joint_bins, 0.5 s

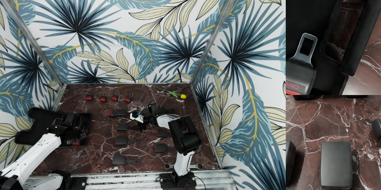R joints 18 106 54 -2 -57 -51, 322 -46 73, 3 89 -45, 100 -3 0, 66. L joints -14 68 44 -48 -7 -37, 244 264 90, 32 4 -95, 38 -92 9, 64. Camera -74 -72 894, 61 -6 -79, -4 -100 4

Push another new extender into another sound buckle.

128 128 128 128 128 128 182 153 90 95 137 140 185 176
